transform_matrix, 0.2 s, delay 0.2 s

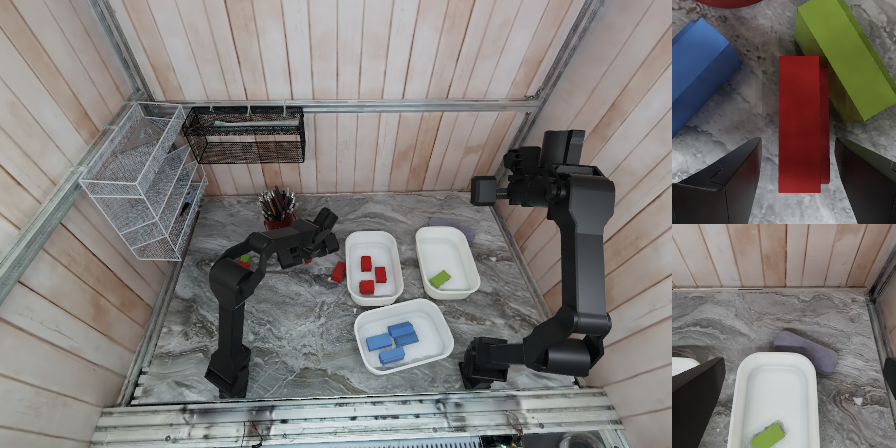R 302 -333 378, 74 0 -67, 0 -100 0, 86. L 375 132 26, 39 15 -91, 36 -93 0, 39. Camera -199 56 875, 64 -2 -77, -3 -100 0
right matrix: 0.671 0.000 0.742 0.302 -0.002 -1.000 0.001 -0.333 0.742 -0.002 -0.671 0.378; gripper: 0.086
left matrix: 0.848 0.356 0.393 0.375 0.322 -0.935 0.151 0.132 0.421 -0.001 -0.907 0.026; gripper: 0.039

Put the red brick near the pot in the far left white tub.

right matrix: 0.670 -0.002 0.742 0.302 -0.003 -1.000 -0.001 -0.333 0.742 -0.002 -0.670 0.378
left matrix: 0.848 0.356 0.393 0.377 0.323 -0.934 0.150 0.132 0.421 0.000 -0.907 0.024; gripper: 0.000
